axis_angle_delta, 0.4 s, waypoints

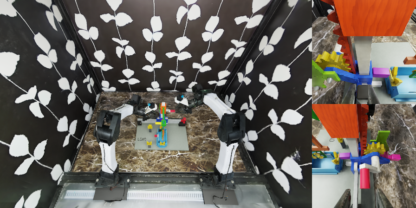R 402 -89 181, 1 78 -63, 100 -1 0, 33. L 384 57 130, 0 -91 -41, -100 0 -1, 14. Camera -124 59 883, 63 0 -77, 1 -100 1

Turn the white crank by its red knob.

right position: 0.2 2.2 -1.6; rotation: 0.44 -0.89 0.13 0.7; gripper: 3.4
left position: 0.0 0.0 0.0; gripper: 1.2
